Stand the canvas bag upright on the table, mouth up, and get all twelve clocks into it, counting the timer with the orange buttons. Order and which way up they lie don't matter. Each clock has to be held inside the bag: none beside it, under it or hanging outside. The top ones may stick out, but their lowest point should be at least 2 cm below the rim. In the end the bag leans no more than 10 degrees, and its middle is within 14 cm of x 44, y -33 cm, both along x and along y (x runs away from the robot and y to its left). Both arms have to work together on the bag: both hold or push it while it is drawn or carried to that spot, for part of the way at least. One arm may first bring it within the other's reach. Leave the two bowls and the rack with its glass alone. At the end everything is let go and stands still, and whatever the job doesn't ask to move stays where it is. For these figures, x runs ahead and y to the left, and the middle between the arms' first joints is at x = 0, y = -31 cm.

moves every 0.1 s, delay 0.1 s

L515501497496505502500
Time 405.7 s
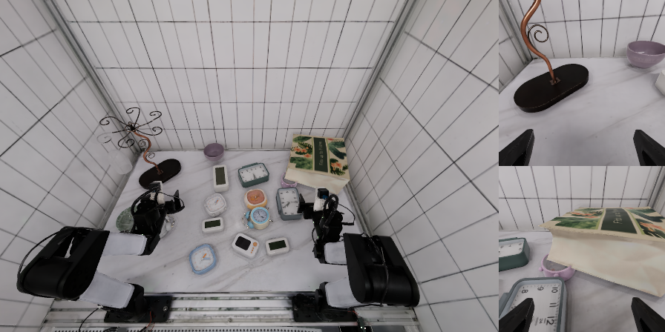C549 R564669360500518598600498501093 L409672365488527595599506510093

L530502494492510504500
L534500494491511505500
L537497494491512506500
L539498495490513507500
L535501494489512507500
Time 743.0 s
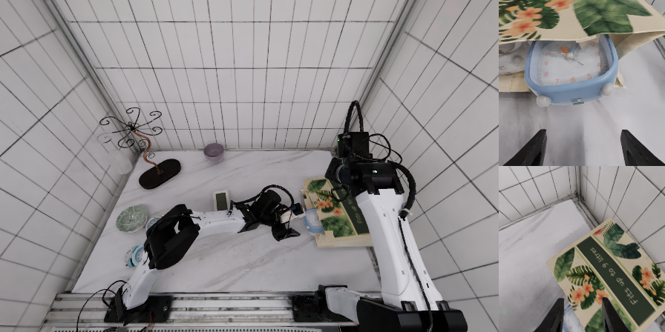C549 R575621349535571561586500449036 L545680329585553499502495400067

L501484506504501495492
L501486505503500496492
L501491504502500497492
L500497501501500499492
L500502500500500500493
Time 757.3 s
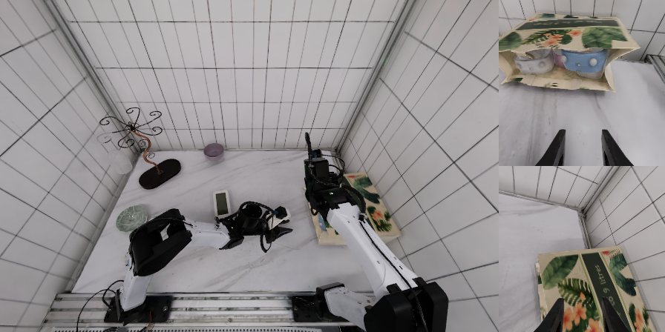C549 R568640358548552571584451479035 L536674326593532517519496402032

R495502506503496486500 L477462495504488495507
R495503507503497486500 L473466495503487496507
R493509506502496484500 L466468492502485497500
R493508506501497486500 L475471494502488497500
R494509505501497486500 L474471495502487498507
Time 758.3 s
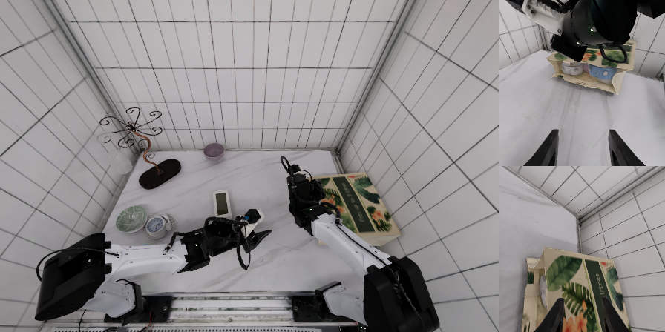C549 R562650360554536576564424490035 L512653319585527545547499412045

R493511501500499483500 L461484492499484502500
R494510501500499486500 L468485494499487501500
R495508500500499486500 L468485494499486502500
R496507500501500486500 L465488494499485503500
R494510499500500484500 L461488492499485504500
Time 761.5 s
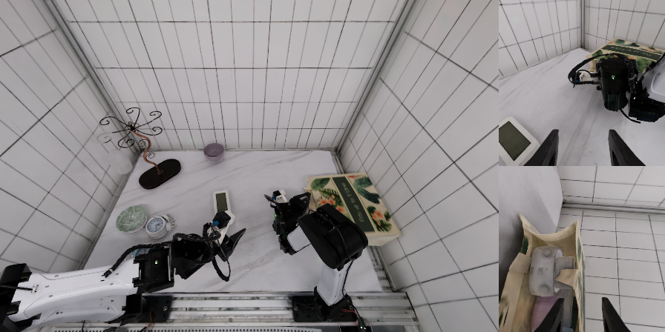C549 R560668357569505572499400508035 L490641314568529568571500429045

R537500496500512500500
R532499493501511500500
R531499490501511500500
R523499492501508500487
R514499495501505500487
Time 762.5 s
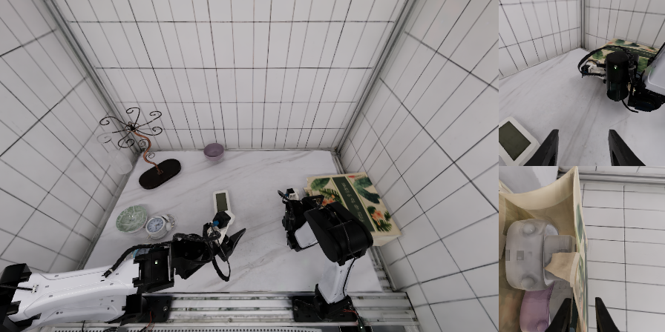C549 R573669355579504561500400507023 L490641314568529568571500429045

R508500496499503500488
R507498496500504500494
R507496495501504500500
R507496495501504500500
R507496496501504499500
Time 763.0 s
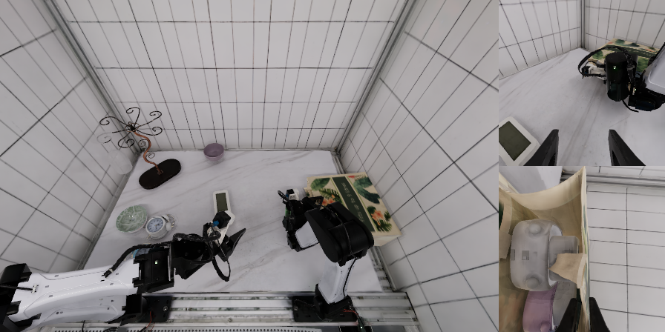C549 R573670355578506562500400509012 L490641314568529568571500429045

R507496495501504499488
R507496495501504499488
R506499495501504499494
R506498496501504500495
R506498496501504500495
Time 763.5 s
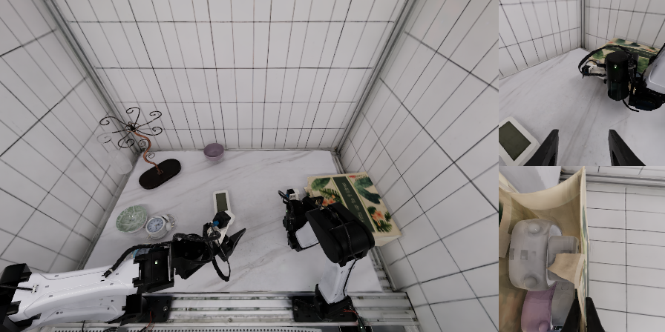C549 R573669355578505562500400509006 L490641314568529568571500429045

R503491496501504504495
R501483497501504508495
R498471497502505514495
R496460499503506519495
R497455501503505521495
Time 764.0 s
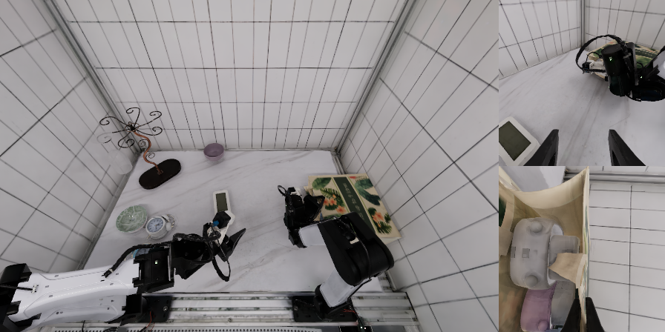C549 R574666355578514560509401511005 L490641314568529568571500429045

R498454503502504522495
R502456502501503522495
R505454502502502523495
R507453502505502524495
R510453503505502524495
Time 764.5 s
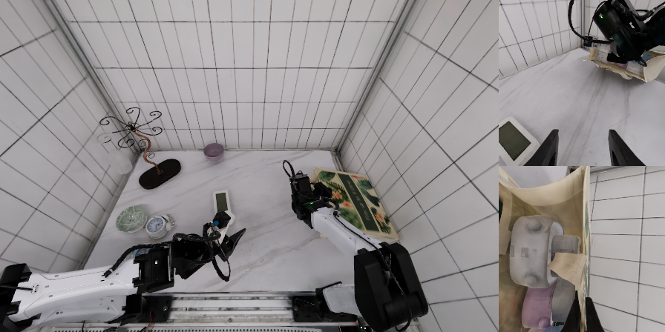C549 R577653355575537555536408514005 L490641314568529568571500429045

R508455504506502525495
R507457504506502525495
R502461504507502526495
R497463504508502527495
R492467504507502527495
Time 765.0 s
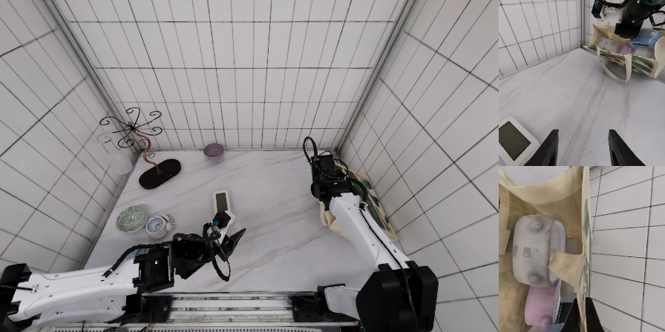C549 R583641355564557551560421512005 L490641314568529568571500429045

R486470507507500527495
R479473511507500527495
R475473515508499528495
R471474517509500527495 L515500502502496496500
R468475518510500526495 L530499503503492492500
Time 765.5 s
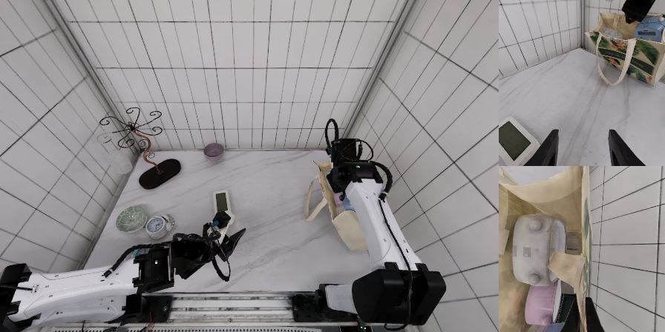C549 R587635353552573545580441503005 L491641314568528568571500429045

R467477518510498522495 L534499505503490490500
R463478518511498521495 L535490510504487486500
R459479519511499521495 L536475514506484480500
R459479519511498519495 L534472513507485479500
R448480522511498518495 L535476512506484480500
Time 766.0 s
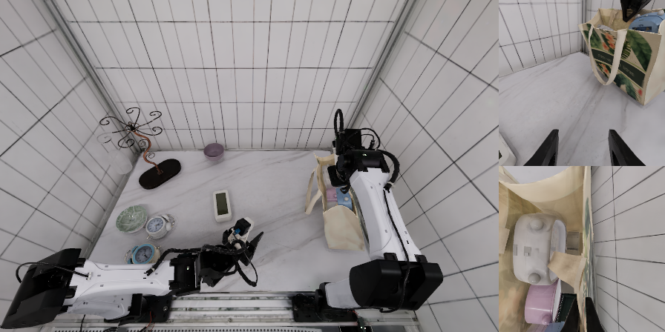C549 R583633354541581542590458492005 L506647314564522574576498435045

R439481523511497516495 L531479511506484481500
R436482524512497515495 L530479511505485482500
R446482521512497513495 L518482509504488486500
R457482518511497512495 L513485509503489488500
R464481517510497510495 L512486507503490489500
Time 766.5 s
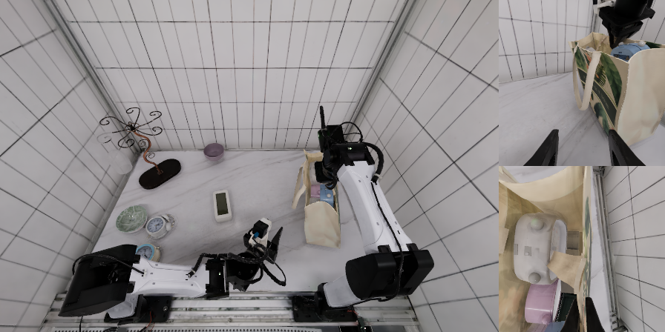C549 R571633356535583542593467487005 L519644316556507583583488445045

R466481517510497509495 L516490506502492491500
R465481518510495508495 L514495505502493494500
R465481518510494508495 L511496505502494496500
R466481518510494508495 L509496504502494496500
R466481517510494509495 L509497503502495497500
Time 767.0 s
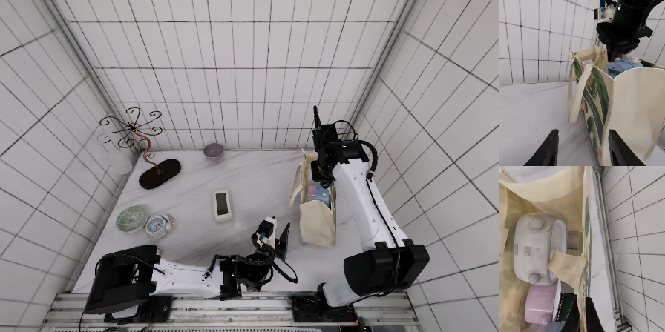C549 R569633357537583541593467484005 L524642317550500586585480451045

R466481517511494510495 L510498503501495498500
R465482517511495510495 L510499503501495498500
R466482517511494510495 L507499503501496499500
R467481518511494510495 L504501503501497500500
R469481518511494510495 L502501502501497501500
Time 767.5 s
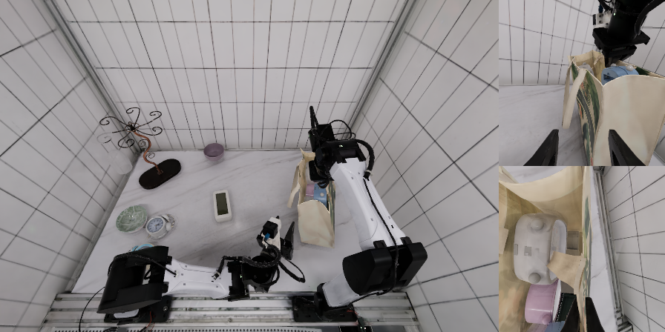C549 R568633357538583541593466484005 L527641317547496588585476454045

R469481518511494510495 L502501502
R469481517511494510495 L503502502
R469481517511494510495 L503503502
R472482517510494509495 L503503501
R482482514509496506495 L501502501
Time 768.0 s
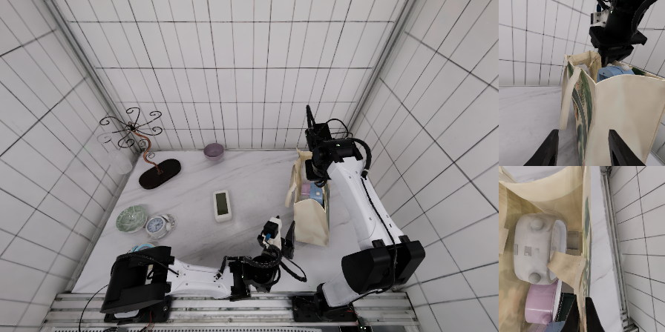C549 R560633358529585543596474488005 L528641318545496589586477455045

R497483510509499501495
R508485507507502498495
R509489504505502497495
R509491501503502497495
R508492500503501497495
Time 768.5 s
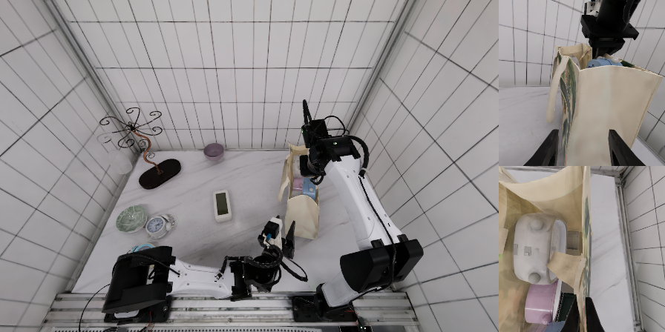C549 R557631361525584548597478488005 L528641318545496589587477456045

R505493499502501498495
R503494499
R500495499
R499496499
R499496499
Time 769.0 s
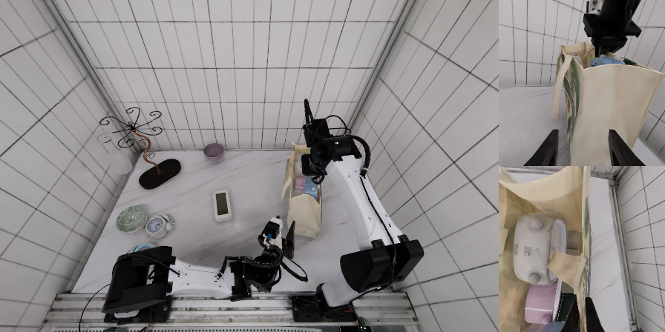C549 R559630361528583549596476487005 L528641318545496589587478456045

R500497499
R500497499
R499498499
hold
hold
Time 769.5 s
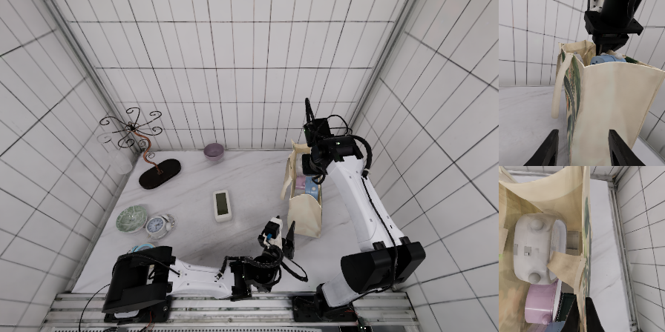C549 R559629361527582550596476486005 L528641318545496589587478456045

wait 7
L503509507503502500500
L506517515506504499500
L510517522506504499500
L512512527505504500500
L514497526504504498500
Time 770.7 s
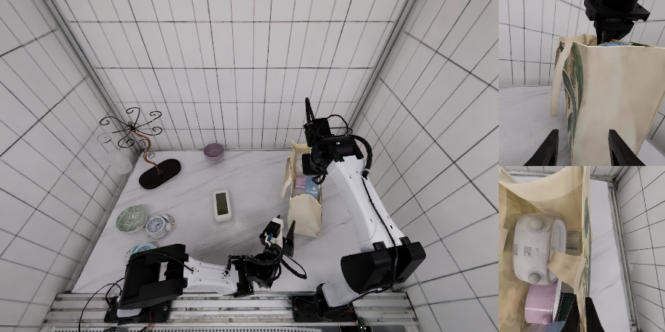C549 R559629361527582550596476486005 L529648322546495589587481454045

L517486524503504496500
L512488515502504497485
L507497507502503500485
L504504501501503502492
R500502500 L502505502
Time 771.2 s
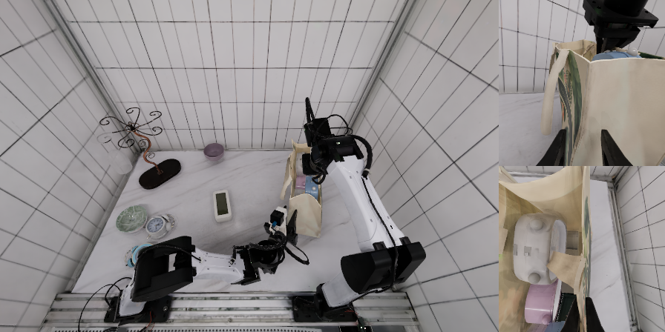C549 R559629361527582550596476486005 L533644329547490588585478452031

L501505503
L501505503
L501504502500501502484
L500503502500501501484
L498503503500499501492
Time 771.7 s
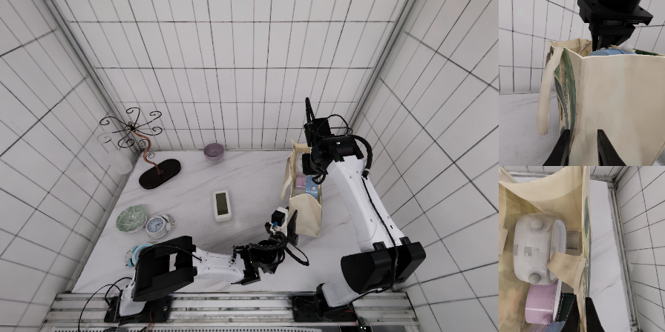C549 R559629361527582550596476486005 L535645329550490586584479449022

L497503504500498501494
L497503504500498501494
R500502499 L497503503500498501494
R500502499 L497503503499499501478
R500502499 L498503502
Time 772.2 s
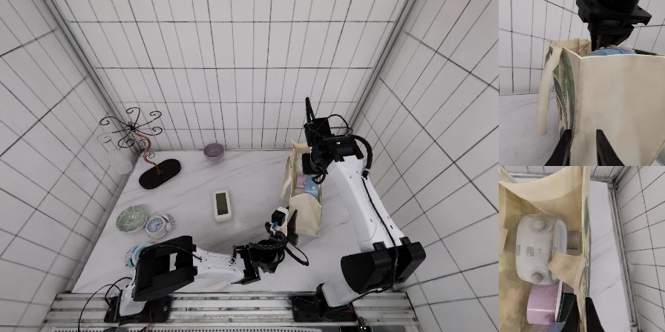C549 R559628362527582550596477486005 L535645329550490586584479449022

R500502499 L498503502
R500502498 L498503501
R500502498 L498503501
R497503500 L495502502
R493503502498499500495 L492501503498498502490
R482503504497498501495 L481500503497497502490
R471502505496496502495 L470497503496495503490
R460499505497495502495 L460494502497494503490
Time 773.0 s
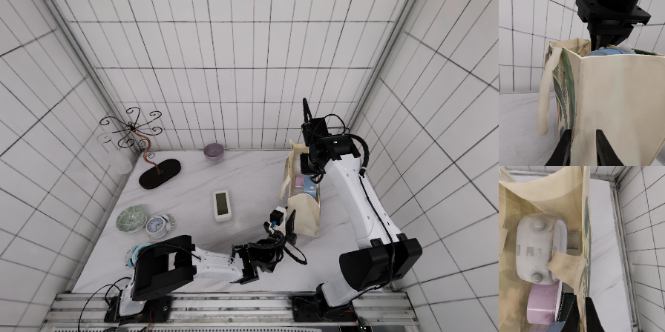C549 R557630363527583549596476488005 L533645330550491586584479449021

R456498503498495503495 L457493501497493504490
R464498500498497502495 L463495499498493503490
R465500499498498502495 L463496499498493503490
R464501498497499502495 L462496498498493502490
R468502498497499502495 L464496498498494502490
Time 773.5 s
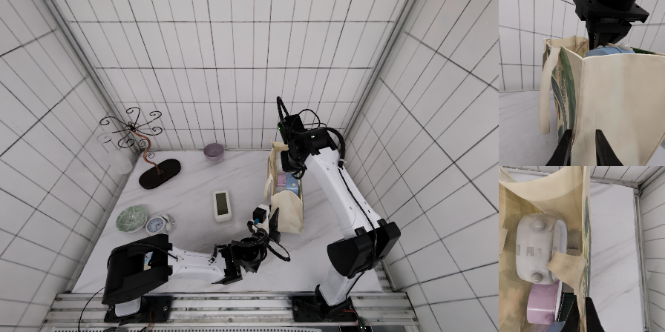C549 R540630366520584550598479497005 L518644330545495589587481455021

R465501497498499502495 L462496498498493502490
R464501496498499502495 L461496496499493502490
R467501495 L464496496500494502490
R465503495499499502495 L461499496500493502490
R466505495499499502495 L462500496500494502490
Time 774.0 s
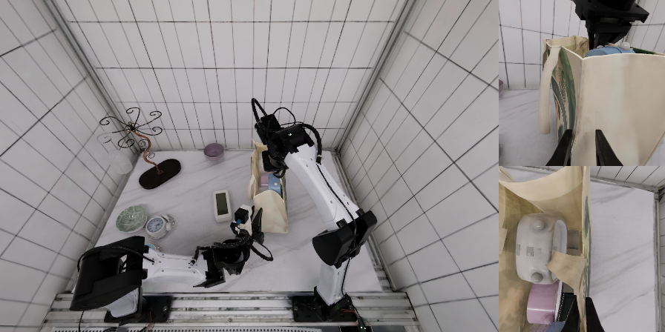C549 R523631367514586550598482504005 L503644330539498592591483461020

R476504494 L471499496500495502490
R482507495499501502495 L477502498501495502490
R488511495499501502495 L482505498501495502490
R497516495499502504495 L489508498501496504490
R504519495499502506495 L495510498501496506490
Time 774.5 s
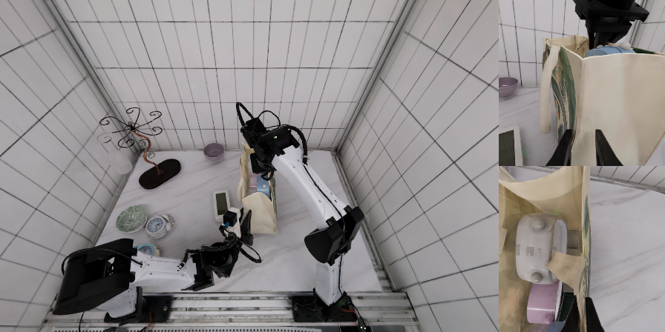C549 R515633367511586550598484506005 L496646329536499593592485464020

R511513494500502506495 L501506498502497505490
R512510494500501506495 L505502499502497505490
R509511496499501506495 L504503500501497505490
R508512496499500505495 L503503500500496505490
R507512495498500505495 L502504499500496505490
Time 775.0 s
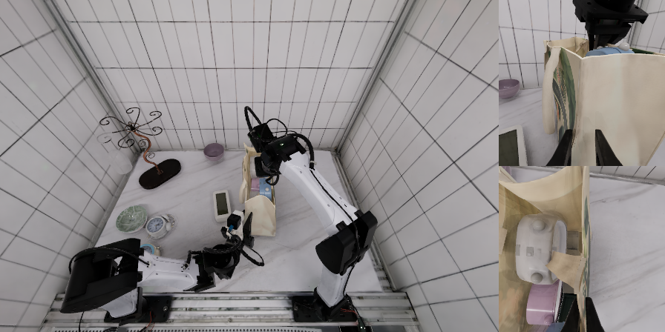C549 R518637366506586552599490505005 L498648328537499593593492463020

R505512495498500504495 L501505499500496504490
R505512495498500504495 L501505499500496504490
R506512495498500504495 L501505499500496505490
R504512495497500504495 L500505499499496504490
R501511495497500503495 L498505500499495503490
